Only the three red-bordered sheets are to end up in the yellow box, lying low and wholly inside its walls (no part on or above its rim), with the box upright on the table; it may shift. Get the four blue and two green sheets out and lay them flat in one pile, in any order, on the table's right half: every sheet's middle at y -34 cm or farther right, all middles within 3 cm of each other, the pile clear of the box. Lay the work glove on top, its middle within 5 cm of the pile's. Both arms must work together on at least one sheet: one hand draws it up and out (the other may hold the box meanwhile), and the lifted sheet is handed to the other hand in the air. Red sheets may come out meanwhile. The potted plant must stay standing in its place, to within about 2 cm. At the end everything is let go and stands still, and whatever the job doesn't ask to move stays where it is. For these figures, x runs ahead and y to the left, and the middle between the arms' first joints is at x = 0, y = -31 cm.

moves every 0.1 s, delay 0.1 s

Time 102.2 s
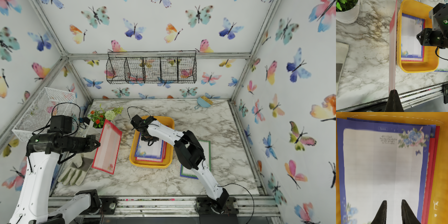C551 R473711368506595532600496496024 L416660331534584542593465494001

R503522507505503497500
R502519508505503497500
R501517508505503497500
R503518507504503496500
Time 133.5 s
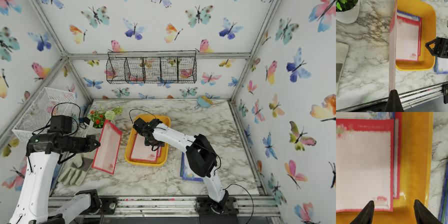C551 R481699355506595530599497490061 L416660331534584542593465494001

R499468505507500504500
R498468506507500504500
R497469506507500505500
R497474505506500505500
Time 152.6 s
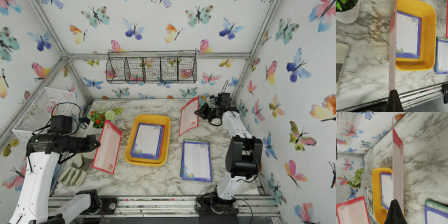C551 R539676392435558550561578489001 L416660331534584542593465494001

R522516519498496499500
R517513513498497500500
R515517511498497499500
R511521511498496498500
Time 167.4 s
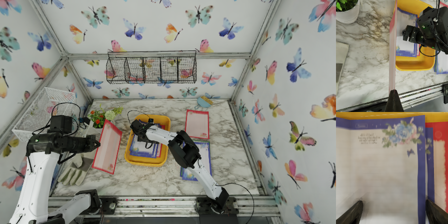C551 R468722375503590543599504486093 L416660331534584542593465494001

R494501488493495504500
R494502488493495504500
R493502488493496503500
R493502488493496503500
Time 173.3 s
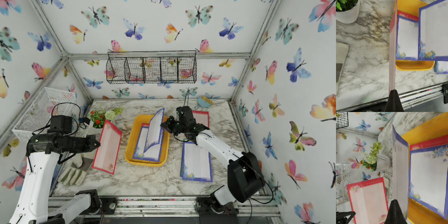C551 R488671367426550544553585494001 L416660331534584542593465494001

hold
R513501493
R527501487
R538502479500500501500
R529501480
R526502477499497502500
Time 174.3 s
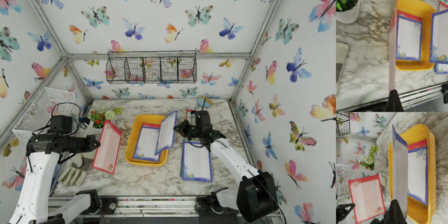C551 R507670360427549548552585492001 L416660331534584542593465494001

R525507473498495502500
R534509469497496502500
R524508474497496501500
R521506473497495502500
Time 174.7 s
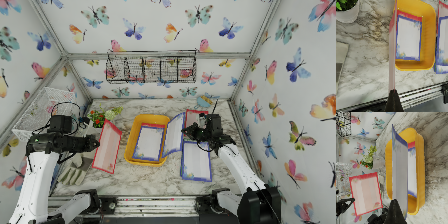C551 R518669356428548550551585493001 L416660331534584542593465494001

R523509471497494502500
R533509468496495503500
R522508473497495503500
R517514472497493503500
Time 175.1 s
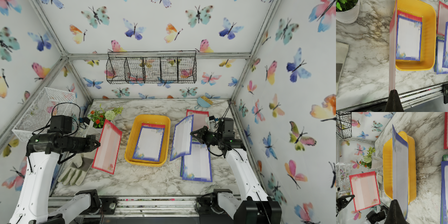C551 R529670351429548551552585492001 L416660331534584542593465494001

R517519471497492503500
R525522471497494503500
R521532474497494503500
R511541477497493503500
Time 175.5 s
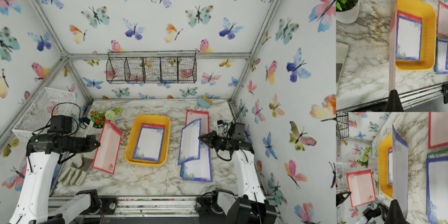C551 R539673346429549551553584492001 L416660331534584542593465494001

R506547480497493503500
R501532485498494504500
R504529489500495502500
R507530491501496500500
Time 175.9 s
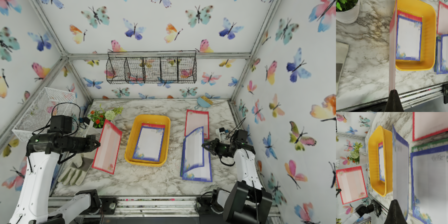C551 R543686343428552546555583491001 L416660331534584542593465494001

R510537490499497500500
R513540490499498497500
R517540490499498493500
R515535490500498492500
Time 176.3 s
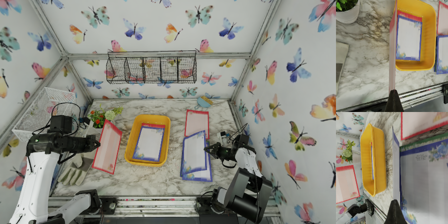C551 R548696342430555545557581491001 L416660331534584542593465494001

R514536491499498491500
R511535490498498491500
R510534490497498492500
R506526491498499495500
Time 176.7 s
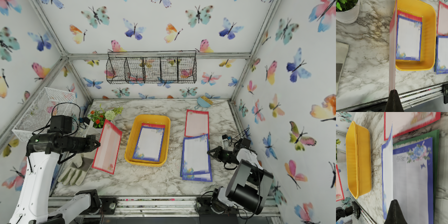C551 R554704341435561545565576492001 L416660331534584542593465494001

R503523491498499497500
R501521491498499498500
R500520491497500499500
R499518491496500499500
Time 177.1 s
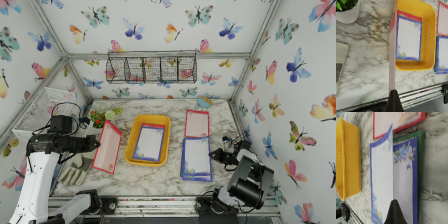C551 R557711341440566545571570493001 L416660331534584542593465494001

R498516491496500500500
R497515490496500500500
R497516489496500501500
R496516489496500501500
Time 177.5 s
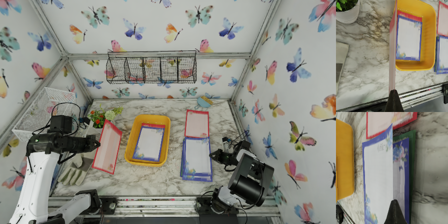C551 R559714341442568545574567494001 L416660331534584542593465494001

R496513489496500502500
R494510489496501502500
R494507490496501503500
R493506489496501504500
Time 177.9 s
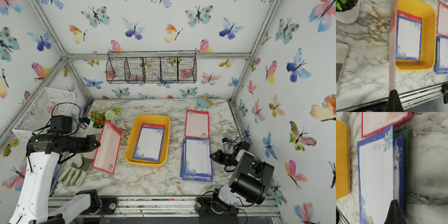C551 R560717341444570544576565494001 L416660331534584542593465494001

R493505490496501504500
R492505490496501504500
R493504491497500504500
R495502494498500503500
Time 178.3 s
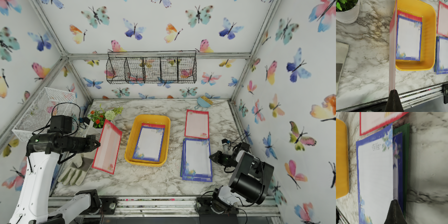C551 R559718340443570544575566493001 L416660331534584542593465494001

R497500498
R497500498
R497500498
R497499499
R498499499
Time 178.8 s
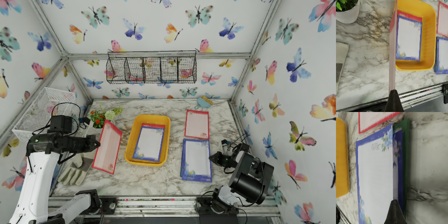C551 R559718339443570543575566492001 L416660331534584542593465494001

hold
hold
hold
hold
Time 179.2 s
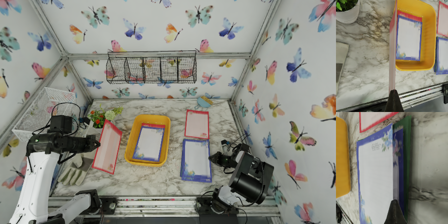C551 R558718338442569543574567492001 L416660331534584542593465494001

hold
R500500501500500500516
R501500501500500500516
R501500501500500500512
hold
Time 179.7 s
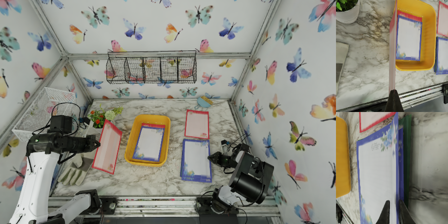C551 R558718338442569543573567491015 L416660331534584542593465494001

hold
hold
R511490500
R521481499
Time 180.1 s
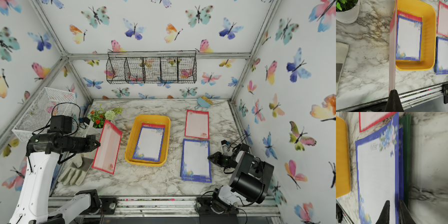C551 R558718338441569542573568491016 L416660331534584542593465494001

R520465500500500492500
R509455498499498484500
R496451494496497478500
R493452494494500475500
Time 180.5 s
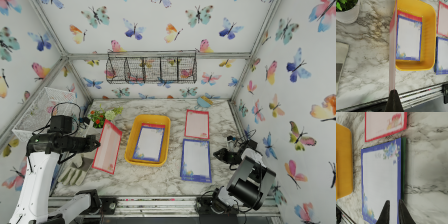C551 R564707340448572546579561494016 L416660331534584542593465494001

R484468497491503478500
R477481500490506481500
R477490503491508485500
R479494509494511486500
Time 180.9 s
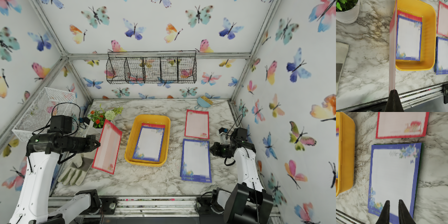C551 R554695340460583539590544499016 L416660331534584542593465494001

R479495515498512486500
R474496520501511487500
R485494521504511489500
R486493526505512490500
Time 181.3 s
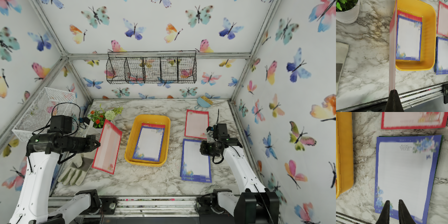C551 R542695340469590532594534497016 L416660331534584542593465494001

R481493528506512490500
R471492529506509489500
R479492526507509492500
R480491527507510492500
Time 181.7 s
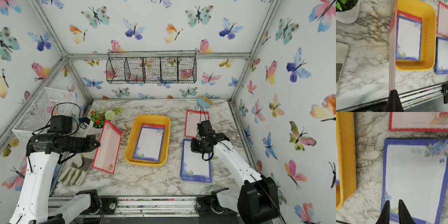C551 R532696344477592530597526496016 L416660331534584542593465494001

R477491527507510491500
R467491529507508490500
R476492523507508492500
R479493522507509492500
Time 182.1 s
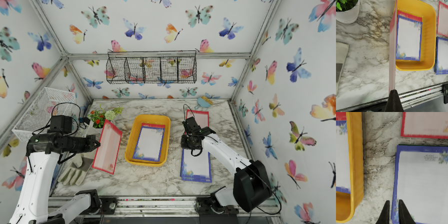C551 R521696349484594531598518495016 L416660331534584542593465494001

R476493522507508491500
R468492526506507490500
R475494520506506492500
R478495519506507492500
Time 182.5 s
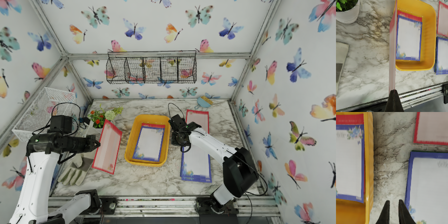C551 R510696354491594531599512494016 L416660331534584542593465494001

R477496518505507490500
R468497521505507489500
R475498516505506491500
R479502513505506492500
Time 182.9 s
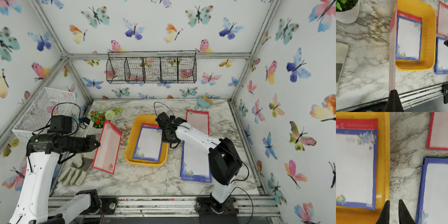C551 R499696358497595531600505493016 L416660331534584542593465494001

R479503513505506493500
R469505518506505493500
R475504514506505494500
R476507512506504494500
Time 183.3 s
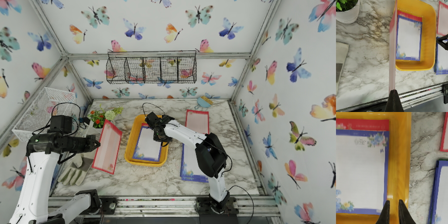C551 R489699361502595531600501492016 L416660331534584542593465494001

R476508513506505494500
R468510516506505494500
R475509512506504495500
R479514509505504494500
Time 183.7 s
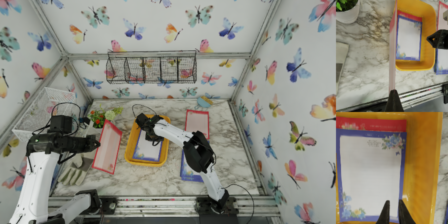C551 R479703364504595531600498492016 L416660331534584542593465494001

R481517510505504494500
R478519514506504495500
R486526510506504495500
R496526506506504496500
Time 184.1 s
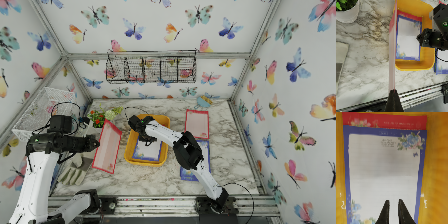C551 R471710366506595530600496492016 L416660331534584542593465494001

R501522506507504497500
R501520508507503497500
R500514509507503498500
R500512509507503498500
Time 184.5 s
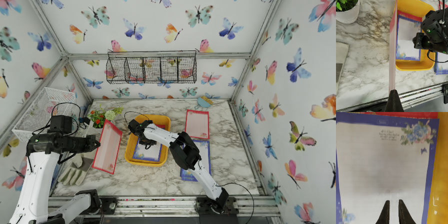C551 R470716365509595529599494491016 L416660331534584542593465494001

R502513507507503498500
R502514507507503497500
R502514507506503497500
R501510508507503497500
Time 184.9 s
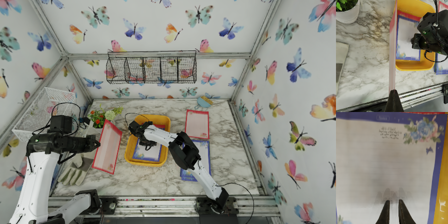C551 R470720365508595530599494491016 L416660331534584542593465494001

R502510507506503497500
R503512506506503497500
R504512506506503497500
R504510505506503497500
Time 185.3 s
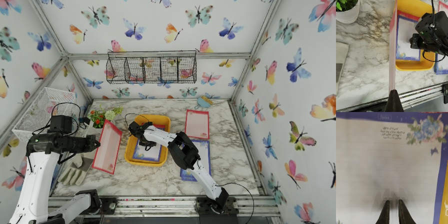C551 R470722366508595530599495491016 L416660331534584542593465494001

R503507506506503497500
R503506506506503497500
R504506505505503496500
R504506505505503496500
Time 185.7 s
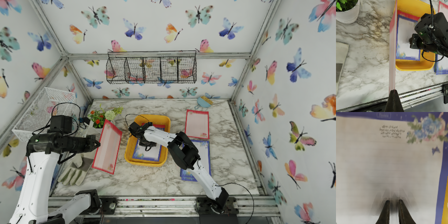C551 R469722366507595531599496490016 L416660331534584542593465494001

R504506503504502496500
R504506502503501497500
R504506501
R504506500
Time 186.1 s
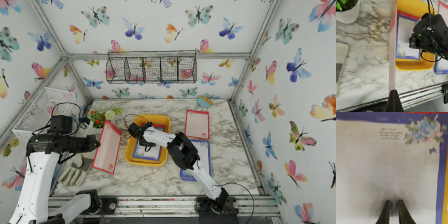C551 R469722368510593536599494489016 L416660331534584542593465494001

R503506498
R503506497
R503506496
R502506496
R502506496
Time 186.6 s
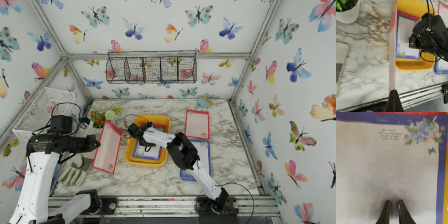C551 R469722368510592537599494488016 L416660331534584542593465494001

R501505496
R501505496
R499504496497500499540
R497502497497500499540
R493502497497500500540
